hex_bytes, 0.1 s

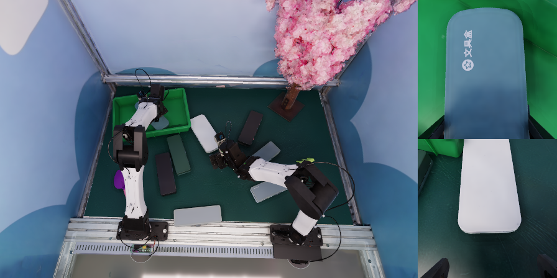R 52 931 420, -34 71 62, 88 0 48, 92. L -283 946 632, -34 86 39, 74 -2 68, 75. Camera 989, 0 89 46, 100 0 0

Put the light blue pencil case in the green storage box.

8008008008008008000007DD7FC8377FB809806927
